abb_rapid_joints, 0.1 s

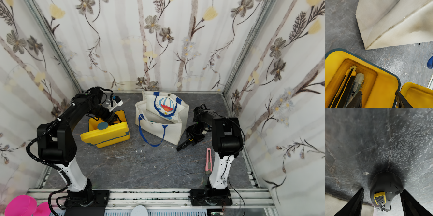R joints 3 113 71 -54 -13 62, 318 -247 15, -12 22 -97, -87 -50 0, 58. L joints -3 105 88 -65 34 33, 365 193 156, 7 -54 -84, -66 -66 37, 54. Camera -125 -43 891, 63 -2 -78, -1 -100 2
T_ROB_R: MoveAbsJ [3.1,112.8,70.7,-53.9,-13.2,62.1], vmax, fine, tool0;
T_ROB_R: g_MoveTo 58.1;
T_ROB_L: MoveAbsJ [-2.5,105.3,87.9,-64.7,33.9,33.2], vmax, fine, tool0;
T_ROB_L: g_MoveTo 54.1;

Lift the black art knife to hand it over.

T_ROB_R: MoveAbsJ [3.7,113.5,69.8,-53.2,-13.3,62.7], vmax, fine, tool0;
T_ROB_R: g_MoveTo 57.2;
T_ROB_L: MoveAbsJ [-6.4,97.9,92.3,-56.9,42.4,6.0], vmax, fine, tool0;
T_ROB_L: g_MoveTo 54.6;
